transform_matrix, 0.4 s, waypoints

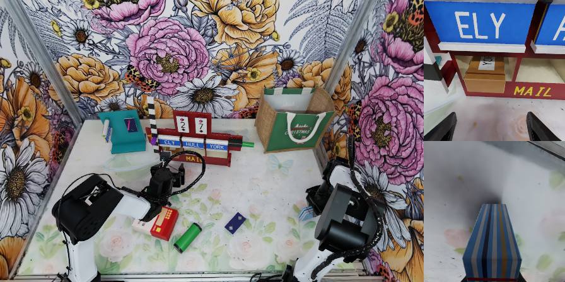R 248 -436 42, -2 3 -100, -95 -32 1, 23. L 428 91 75, 95 -9 -30, -9 -100 2, 79. Camera -135 -58 885, 65 -1 -76, -1 -100 1
right matrix: 0.316 -0.949 -0.024 0.248 -0.948 -0.316 0.030 -0.436 -0.036 0.013 -0.999 0.042; gripper: 0.023
left matrix: 0.304 -0.092 0.948 0.428 -0.009 -0.996 -0.094 0.091 0.953 0.020 -0.304 0.075; gripper: 0.079

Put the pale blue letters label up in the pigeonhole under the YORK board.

right matrix: 0.650 -0.729 0.217 0.294 -0.758 -0.601 0.254 -0.338 -0.054 -0.330 -0.943 0.097; gripper: 0.013
left matrix: 0.306 -0.003 0.952 0.318 0.367 -0.922 -0.121 0.042 0.879 0.386 -0.281 0.156; gripper: 0.080
